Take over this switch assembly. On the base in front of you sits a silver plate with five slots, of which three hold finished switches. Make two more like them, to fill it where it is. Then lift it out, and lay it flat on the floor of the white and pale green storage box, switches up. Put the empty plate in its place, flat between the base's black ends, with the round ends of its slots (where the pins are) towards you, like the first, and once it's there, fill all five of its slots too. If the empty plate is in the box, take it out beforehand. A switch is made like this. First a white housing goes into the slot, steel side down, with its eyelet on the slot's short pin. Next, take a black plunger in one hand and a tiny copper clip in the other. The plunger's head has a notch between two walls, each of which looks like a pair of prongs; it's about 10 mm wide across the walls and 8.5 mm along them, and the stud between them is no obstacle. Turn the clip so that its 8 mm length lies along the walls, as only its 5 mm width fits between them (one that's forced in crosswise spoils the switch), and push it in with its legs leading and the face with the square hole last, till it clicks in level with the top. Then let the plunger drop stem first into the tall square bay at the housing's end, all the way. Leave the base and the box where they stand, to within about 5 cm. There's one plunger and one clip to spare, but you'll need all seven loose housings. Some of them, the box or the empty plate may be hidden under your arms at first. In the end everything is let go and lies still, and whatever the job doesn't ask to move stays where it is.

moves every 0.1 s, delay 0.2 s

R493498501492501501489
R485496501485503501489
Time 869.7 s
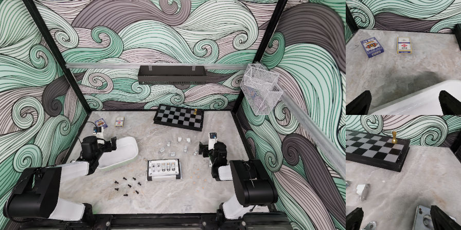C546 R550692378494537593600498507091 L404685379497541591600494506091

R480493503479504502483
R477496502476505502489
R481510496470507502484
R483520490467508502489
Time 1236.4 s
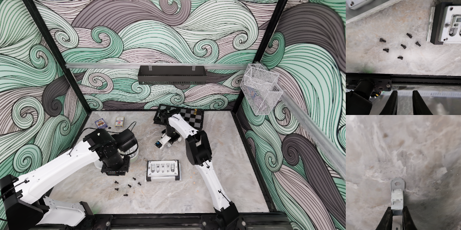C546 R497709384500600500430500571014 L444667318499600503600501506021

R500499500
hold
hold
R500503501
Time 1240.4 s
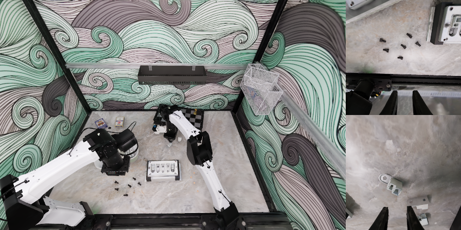C546 R496702384501600501533499594025 L444667318499600503600501506021

R498509502500530501500
R498507502500530501500
R497505503501529502500
R497504503501522501500
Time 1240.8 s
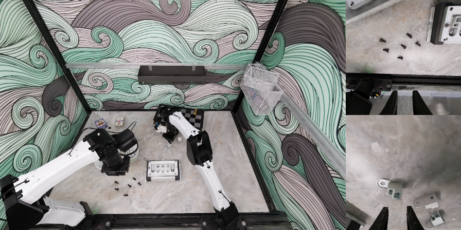C546 R496704384502600500557499582025 L444667318499600503600501506021

R498503502501514501500
R497499504502508502500
R497499504502505501500
R497498503502503501500
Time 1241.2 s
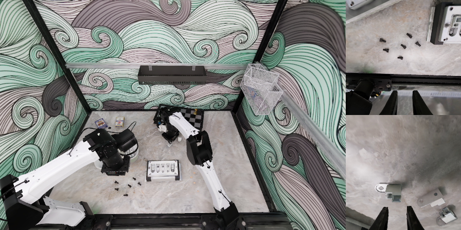C546 R496706384502600499569499572025 L444667318499600503600501506020

R497498503502502501500
R497498503
R498498502
R499498501
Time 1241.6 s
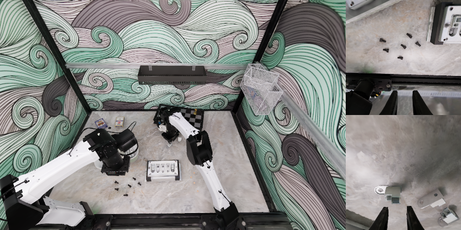C546 R496706384501600500571499570025 L444667318499600503600501506020

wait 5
R497501499
R495502498500498500500
R496505499
R498508499
R499509499
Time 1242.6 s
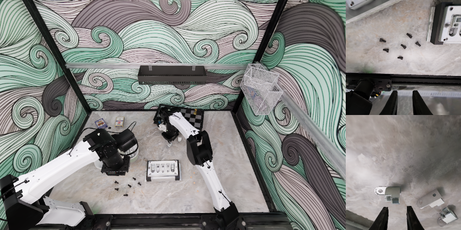C546 R495705385501600501571499570025 L444667318499600503600501506020

R499510498
R499510499
R499509499
R499507499
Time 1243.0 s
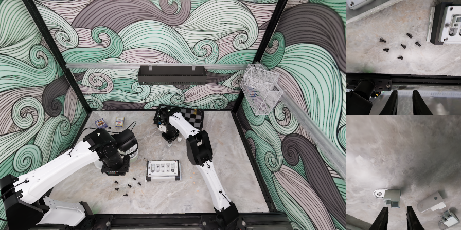C546 R495707385501600501571499570025 L444667318499600503600501506020

R498504499
R499503499
R499503498
R499503498
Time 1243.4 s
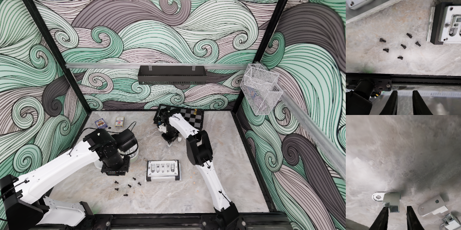C546 R495708385501600502571498570025 L444667318499600503600501506020

R499503498
R499503498
R499503498
R499503498
R499502498
R500502499
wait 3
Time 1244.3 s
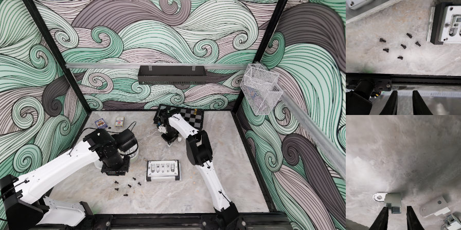C546 R495709384501600501570499571025 L444667318499600503600501506020

hold
R500502500
hold
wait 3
R500501500500500500474 L495493503
